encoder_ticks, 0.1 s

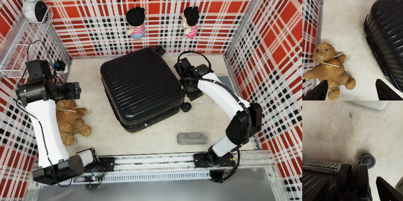R joints 29 91 83 -69 21 92, 320 -202 189, 35 -21 -91, -88 -42 -24, 76. L joints 17 68 90 -79 10 14, 254 351 317, 56 0 -83, 0 -100 0, 72. Camera -166 17 930, 50 -1 -86, -4 -100 -1
2375,3079,2993,1266,2286,3093,76,2245,2819,3069,1154,2162,2208,72

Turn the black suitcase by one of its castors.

2365,3088,2987,1275,2283,3079,77,2245,2819,3069,1154,2162,2208,73
